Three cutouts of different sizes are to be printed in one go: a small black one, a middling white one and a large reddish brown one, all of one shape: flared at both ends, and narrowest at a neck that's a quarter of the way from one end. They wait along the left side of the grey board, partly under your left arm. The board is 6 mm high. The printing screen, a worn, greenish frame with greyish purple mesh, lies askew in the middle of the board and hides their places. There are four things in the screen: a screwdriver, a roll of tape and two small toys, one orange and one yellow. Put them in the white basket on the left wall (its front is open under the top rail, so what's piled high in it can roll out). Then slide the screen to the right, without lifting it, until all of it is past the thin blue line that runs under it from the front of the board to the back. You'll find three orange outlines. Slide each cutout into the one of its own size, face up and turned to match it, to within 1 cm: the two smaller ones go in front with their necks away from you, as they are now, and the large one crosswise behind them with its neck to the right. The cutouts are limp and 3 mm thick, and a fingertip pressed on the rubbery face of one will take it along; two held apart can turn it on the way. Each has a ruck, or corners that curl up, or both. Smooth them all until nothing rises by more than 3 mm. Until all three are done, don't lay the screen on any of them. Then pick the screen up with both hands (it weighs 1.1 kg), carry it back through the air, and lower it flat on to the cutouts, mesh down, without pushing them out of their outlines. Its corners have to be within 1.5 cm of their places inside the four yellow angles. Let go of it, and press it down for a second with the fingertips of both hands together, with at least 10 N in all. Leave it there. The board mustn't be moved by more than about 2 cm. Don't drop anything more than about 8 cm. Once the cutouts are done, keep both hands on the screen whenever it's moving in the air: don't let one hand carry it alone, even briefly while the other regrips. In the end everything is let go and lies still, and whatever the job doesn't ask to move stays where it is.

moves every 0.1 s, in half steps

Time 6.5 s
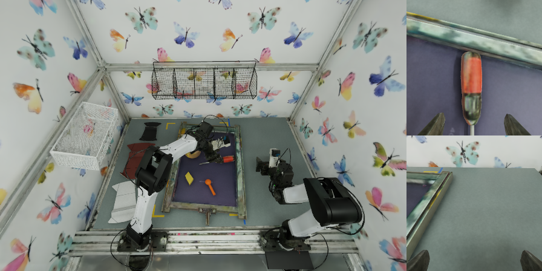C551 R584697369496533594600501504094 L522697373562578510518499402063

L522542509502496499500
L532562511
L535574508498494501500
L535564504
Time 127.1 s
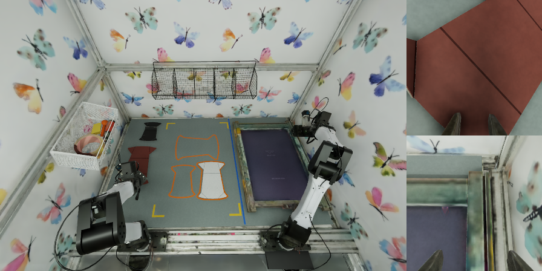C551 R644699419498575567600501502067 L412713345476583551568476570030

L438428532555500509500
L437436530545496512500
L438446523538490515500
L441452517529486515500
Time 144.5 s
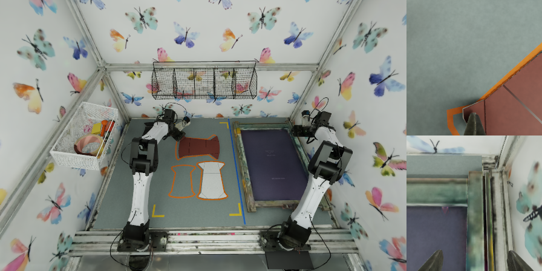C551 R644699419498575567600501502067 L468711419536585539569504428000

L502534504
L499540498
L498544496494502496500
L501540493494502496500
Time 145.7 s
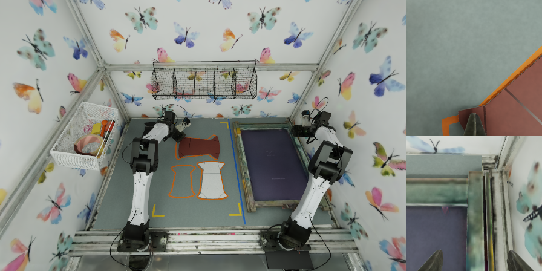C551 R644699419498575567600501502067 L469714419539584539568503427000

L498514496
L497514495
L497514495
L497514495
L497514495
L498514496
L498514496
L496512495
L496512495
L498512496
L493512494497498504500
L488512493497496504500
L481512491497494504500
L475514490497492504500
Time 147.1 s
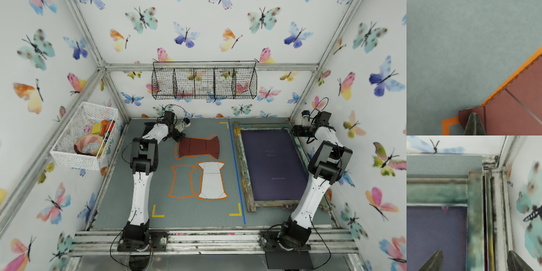C551 R644699419498575567600501502067 L469714419540583539568502426000

L472512487495490504500
L466512485495488504500
L464512484494488507500
L461512483493488508500
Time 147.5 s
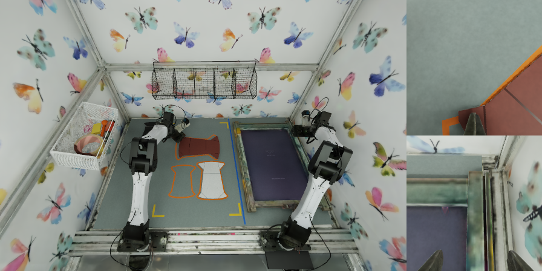C551 R644699419498575567600501502067 L469714419542581541567503426000

L462510485491488509500
L462508485489488510500
L461508483489488510500
L462508485489488510500
L462508485491488509500
L463508487491488509500
L462508485491488509500
L462508485489488510500
L463510482489488510500
L462508485489488510500
L462508485489488510500
L462508485489488510500
L463508487491488509500
L463508487491488509500
L463508487491488509500
L500500500500500500500
L500500500
hold
L496500500
L490500498
L486498498
L478498495
L472496493
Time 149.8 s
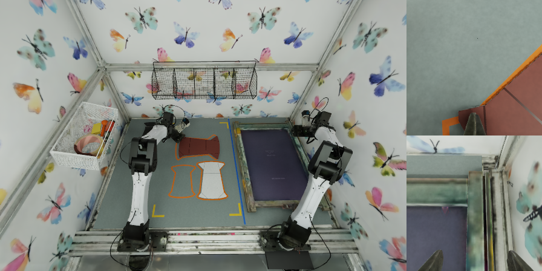C551 R644699419498575567600501502067 L469714419543580541567502426000

L467496491
L464496490
L466496489498496505500
L466496489496494506500
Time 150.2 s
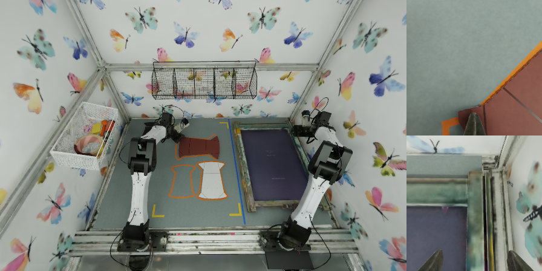C551 R644699419498575567600501502067 L469714419546578541566501424000

L466496489497494508500
L466496489495494509500
L466496489495492509500
L466496489496492511500
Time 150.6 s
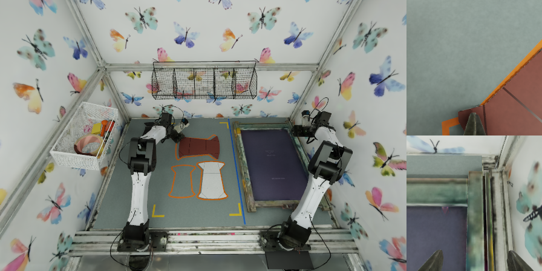C551 R644699419498575567600501502067 L469714419547578541565501424000

L466496489496492511500
L467494491496492511500
L471494494497494508500
L478496495496494506500
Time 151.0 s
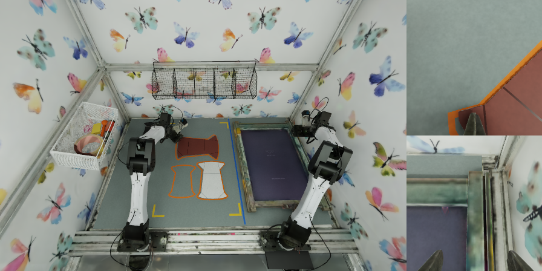C551 R644699419498575567600501502067 L466714419544579542567502425000

L487494495497496504500
L491494495
L496496495
L501496497
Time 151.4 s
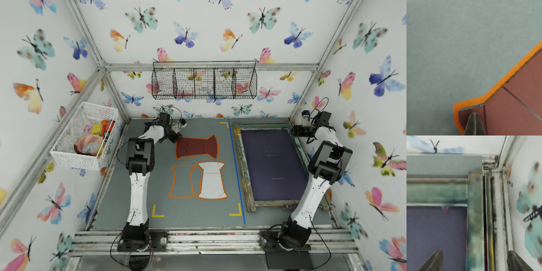C551 R644699419498575567600501502067 L464714418542581542568503427000

L504494500
L506496499
L506496499
L506496499
L506496499
L506496499
L506496499
L506496499
L505484502504502498500
L506472504505502497500
L506448508510502498500
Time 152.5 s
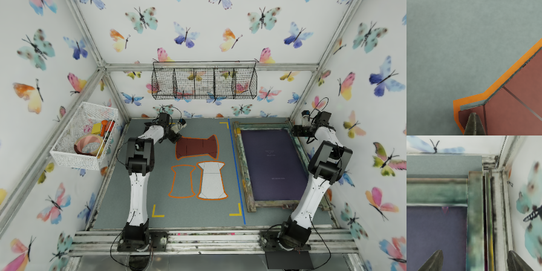C551 R644699419498575567600501502067 L463714418541582541568503427000

L507424514516502497500
L509404520522502496500
L514384531531504494500
L511380543534494493514
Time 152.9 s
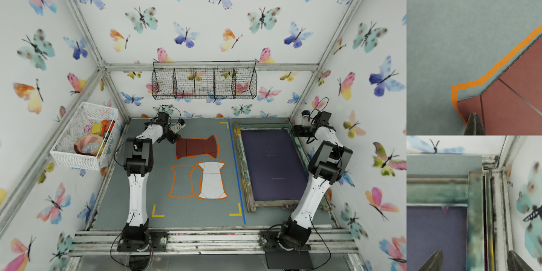C551 R644699419498575567600501502067 L461711415538583539569502428001

L504386551533484491509
L467404562532460487526
L430414577531442486519
L395430587530434484529
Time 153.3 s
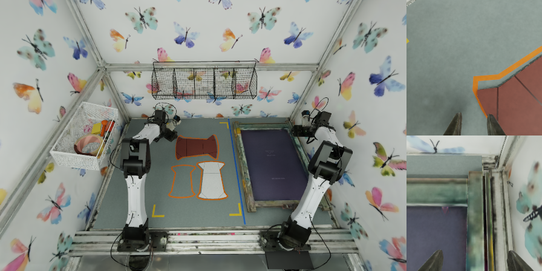C551 R644699419498575567600501502067 L453707417530583547582502443033

L377434595531434486518
L374444595531440486525
L379458595530446488517
L387470598531450490524
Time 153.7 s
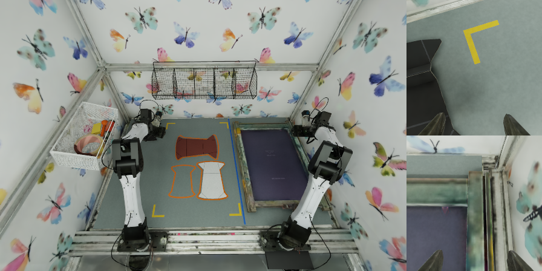C551 R644699419498575567600501502067 L430706423514581556597501474065

L390484596527452492516
L410484586527460492519
L426474583529466495512
L459460572530480497511
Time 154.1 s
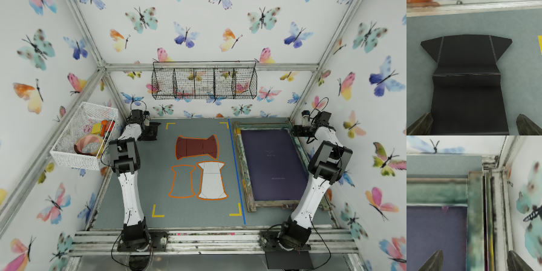C551 R644699419498575567600501502067 L413711429502581559600500497089

L482450570532492498505
L500448562530498499500
L506450559528502498500
L507454557528502498500
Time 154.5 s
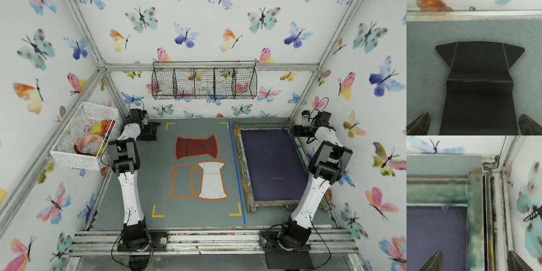C551 R644699419498575567600501502067 L411710431500580560600500500092

L509454556528504498500
L510458550526504499500
L510460550526504499500
L510462549524504500500
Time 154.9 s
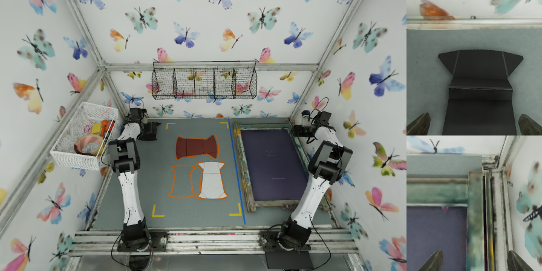C551 R644699419498575567600501502067 L411708433500578563600500501092

L510466540522504499500
L509474529515504499500
L506484517511502499500
L502492510507502501500
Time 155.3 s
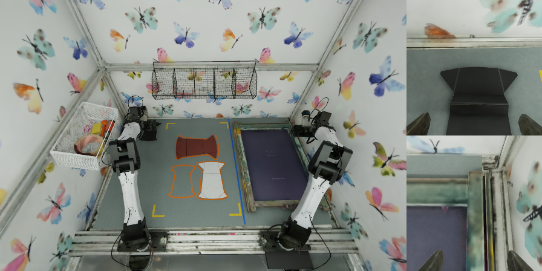C551 R644699419498575567600501502067 L411704437501573569600499500092

L502498504
hold
L502506495
L504508494
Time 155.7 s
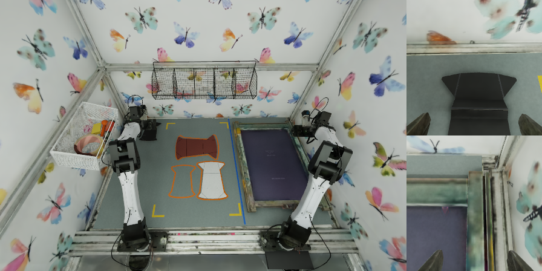C551 R644699419498575567600501502067 L411704438501571570600499499092

L501508493
L502506495
L502504495
hold
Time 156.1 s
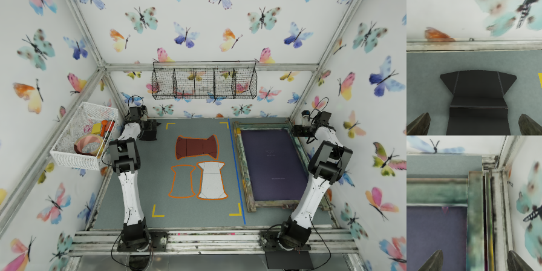C551 R644699419498575567600501502067 L411705437501572569600499499092

hold
L500494500
L498492501
L498492501
L501506506
L503520512498500501500
L506524517501502502500
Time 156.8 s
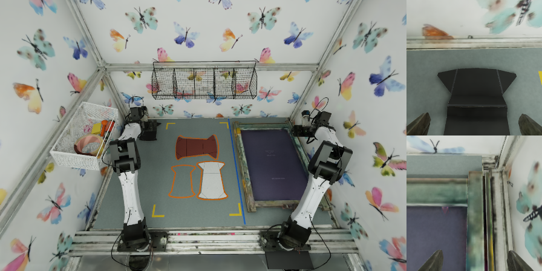C551 R644699419498575567600501502067 L412706438501572569600499499092

L506530522
L504534518
L500528518504500503500
L496524515
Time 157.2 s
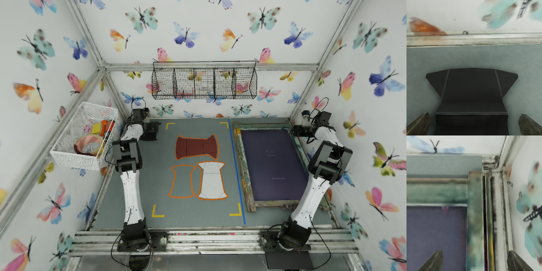C551 R644699419498575567600501502067 L413710439502573568600499498092

L495520513
L496526506501500502500
L497536499
L497538495
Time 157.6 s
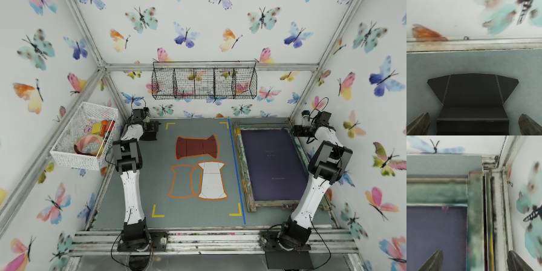C551 R644699419498575567600501502067 L413710440502571570600499498092

L497534495
L496528497
L497524499
L497524499
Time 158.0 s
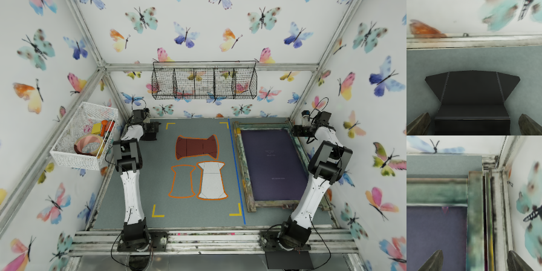C551 R644699419498575567600501502067 L413711440502572570600499498092

L497524499
L497524499
L497518499
L497508499
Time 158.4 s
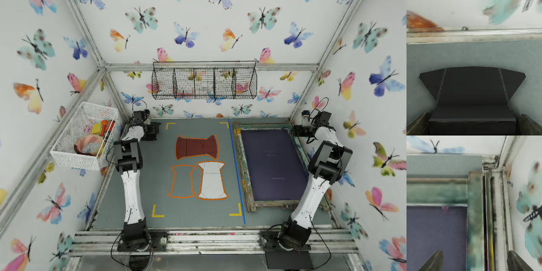C551 R644699419498575567600501502067 L413715440502573569600500498092

L498496501
L498496501
L498496501
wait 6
L500498500499500498491
L500498500499500498491
L500496500499500498495
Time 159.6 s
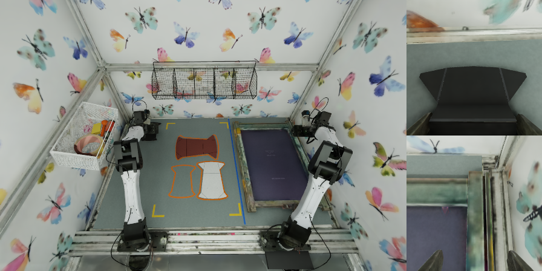C551 R644699419498575567600501502067 L413715440502573569600500498085

hold
hold
hold
L503500501500500500491
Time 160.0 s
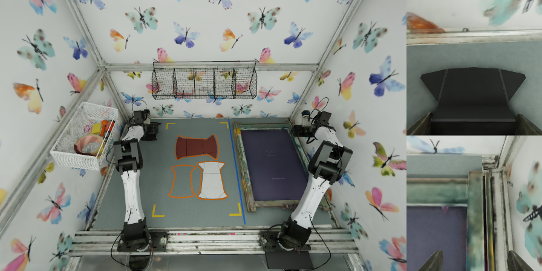C551 R644699419498575567600501502067 L413714440502573569600500498083

L502502499500500500491
L500502500500500500495
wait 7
L500488504504500500500
L500476509509500500500
L499464507514500502500
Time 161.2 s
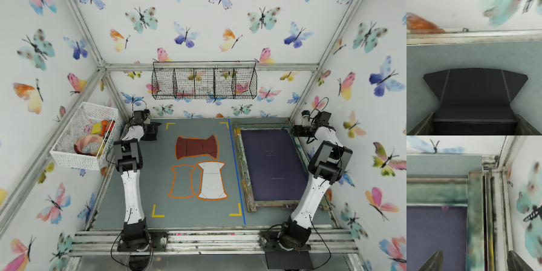C551 R644699419498575567600501502067 L413714440502572569600500498079

L498454505519500502500
L498444496520500504500
L499432489520498504500
L501426475520498504500
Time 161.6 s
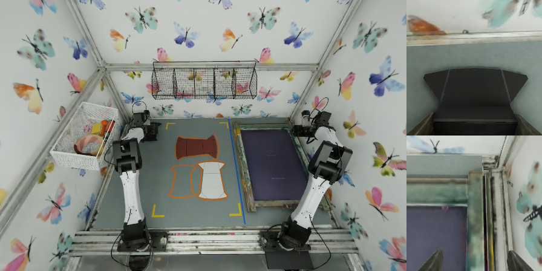C551 R644699419498575567600501502067 L413714438501569572600500498079

L500418467521498503500
L499418456522498505500
L500418453524498504500
L499422447522498505500
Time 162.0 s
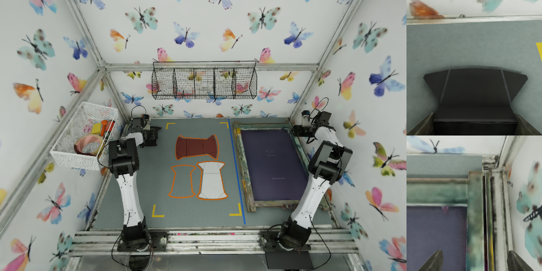C551 R644699419498575567600501502067 L415713427501569572600500498079

L500428443520496504500
L500434438520496504500
L498440435517496503500
L499444432517494503500
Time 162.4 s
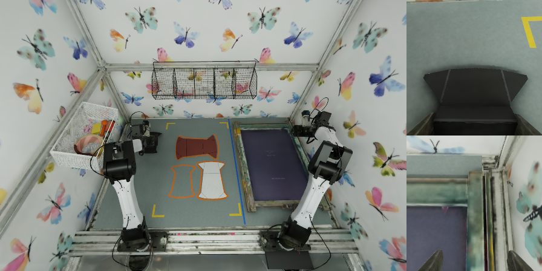C551 R644699419498575567600501502067 L417713414501569572600500498079

L498446430517494503500
L499448428517492503500
L502450428515492504500
L504454428514490502500
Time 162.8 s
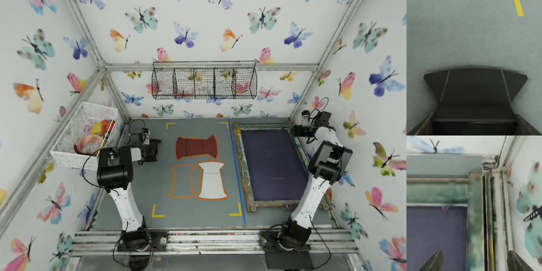C551 R644699419498575567600501502067 L419713399500570572600500499079

L506456429514490502500
L512460428513490500500
L516464426512490501500
L522468425512488501500
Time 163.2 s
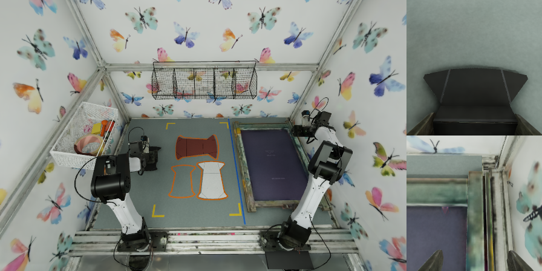C551 R644699419498575567600501502067 L422713385498571571600500503079

L524470425511488499500
L527476425509484500500
L527480425508482498500
L530484428506480499500
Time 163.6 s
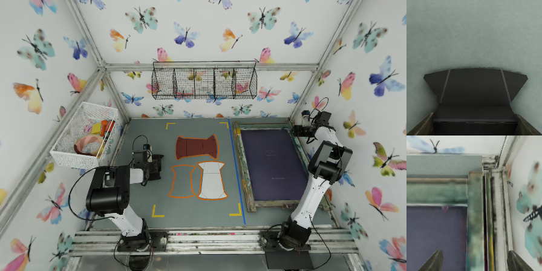C551 R644699419498575567600501502067 L429713371496572569600499506079

L531490430506478499500
L534492435504478500500
L536496441504478500500
L537498447503480501500
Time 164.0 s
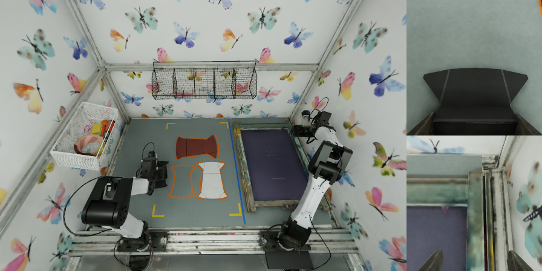C551 R644699419498575567600501502067 L437714361493572569599500511079

L538502449500480500500
L540504453500482500500
L540508454498484501500
L542510458496488502500
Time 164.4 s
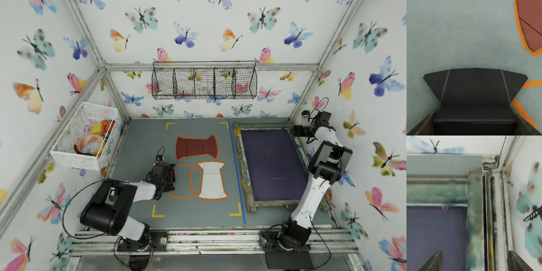C551 R644699419498575567600501502067 L448714356491571570599500513079

L545512459495490503500
L547514464495494503500
L550514470493498503500
L549514477493500503500
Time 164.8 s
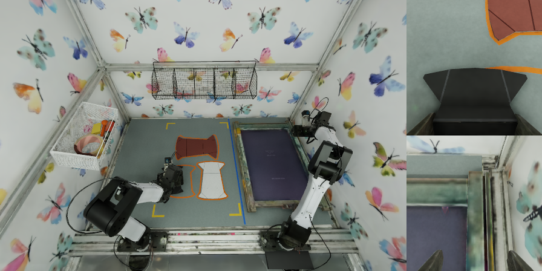C551 R644699419498575567600501502067 L459714354493571570599500511079

L548514480491502504500
L544512481491504504500
L538510482491504504500
L530508484493504503500
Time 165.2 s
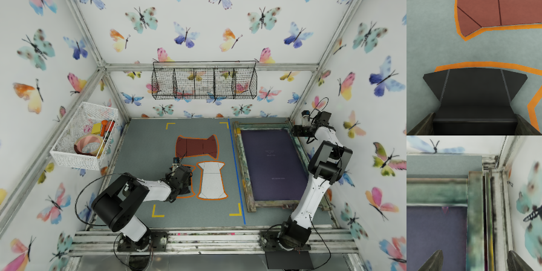C551 R644699419498575567600501502067 L469714353496571570600500506079

L524506486495506503500
L517504490496506502500
L516500492496506502500
L510502493
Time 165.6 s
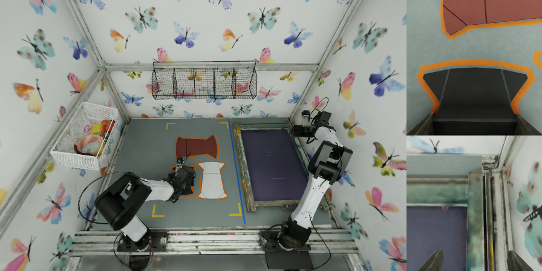C551 R644699419498575567600501502067 L472714353498572570600500503079

L506502493
L499502494
L497502493
L497502493
L498502492
L497502493
L497502493
L497502493
L497502493
L496502495
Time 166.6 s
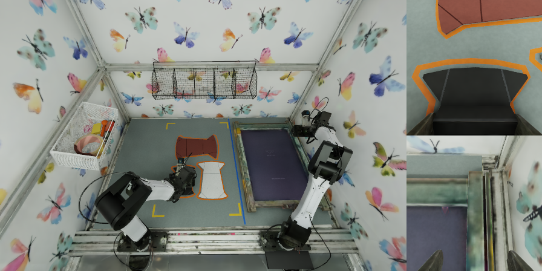C551 R644699419498575567600501502067 L473714353499572569600500502079

L496502495
L496502497
L496502497
L497502499
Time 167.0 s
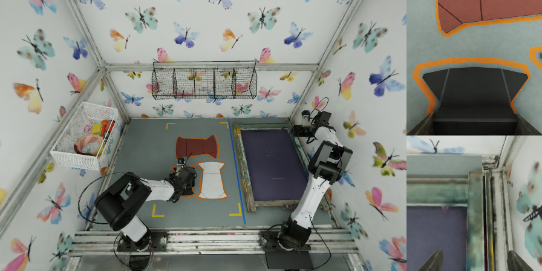C551 R644699419498575567600501502067 L473714353499572569600500502079

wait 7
L496502500
L495500503
L495502503
L495500504
L495500504500500500509
L495500504500500500509
L497498504502500499511
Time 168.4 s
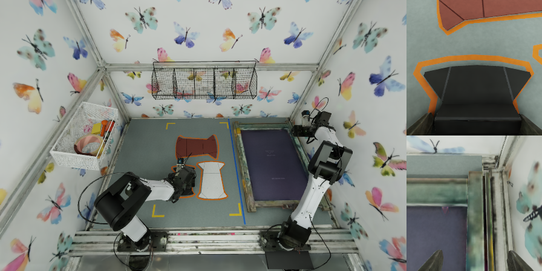C551 R644699419498575567600501502067 L472715352498573568600501502087

L501492506504500498505
L498484505
L496478502
L497462504
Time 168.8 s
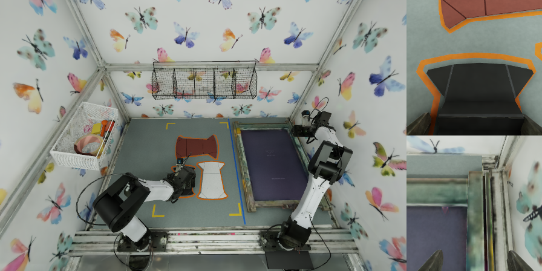C551 R644699419498575567600501502067 L472714351498574567600501502091

L502446508
L508438516504508498500
L514430524504516498500
L517436532498532501488
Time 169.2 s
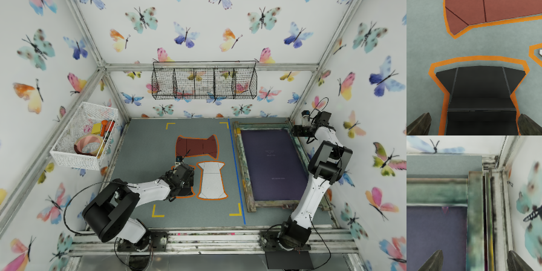C551 R644699419498575567600501502067 L471708351499576565600503498088

L518444529494544501488
L520458528488560503481
L524468527486574504487
L528474527485582505481
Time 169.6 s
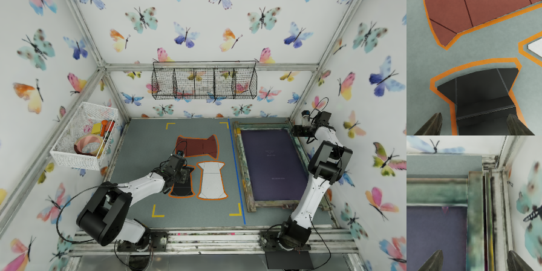C551 R644699419498575567600501502067 L469705354512582556597504474065

L532480525484588503487
L534492521484586503484
L532500516484584503490
L527500511487572501489
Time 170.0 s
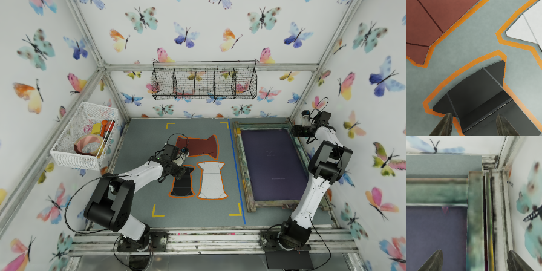C551 R644699419498575567600501502067 L471706356526589538581501441045

L524496513493560499494
L520490510499542498500
L519488511505526496500
L516486515506514495500
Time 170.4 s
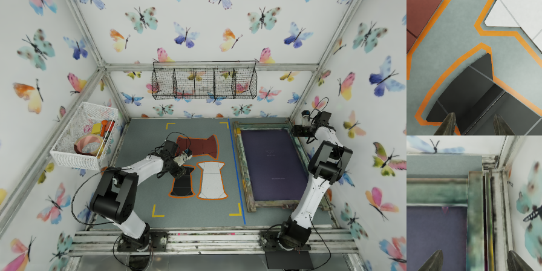C551 R644699419498575567600501502067 L472707355531591527568499427041

L514484520508508494500
L513484523508506494500
L514482524508504494500
L511484524508502494500
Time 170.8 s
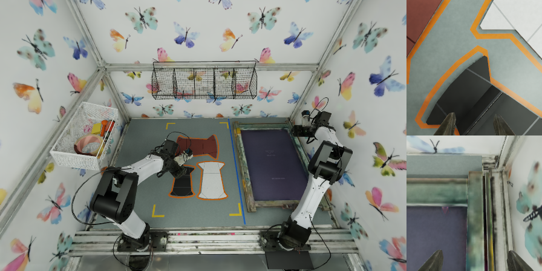C551 R644699419498575567600501502067 L473706356533591527566499425041

L507490519507500497500
L504496514
L504498509
L503498505
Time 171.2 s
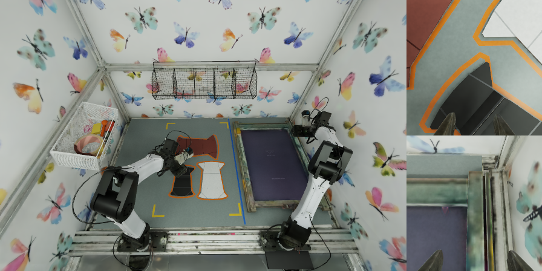C551 R644699419498575567600501502067 L473705357534590529566499425041

L502496504
hold
hold
hold
L502504510509502500500
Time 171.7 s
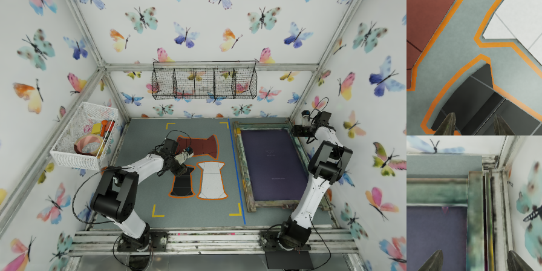C551 R644699419498575567600501502067 L473705358534589530566500425041

L505510520516504501500
L504524514512504501500
L498542496504502503500
L493548486495500504500
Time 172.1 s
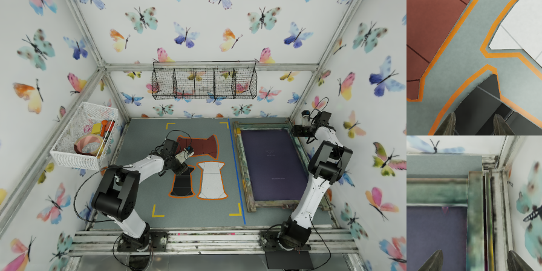C551 R644699419498575567600501502067 L474706361535587535566503425041

L491546482494500505500
L493536486495500504500
L493532486495500504500
L492532484495500504500
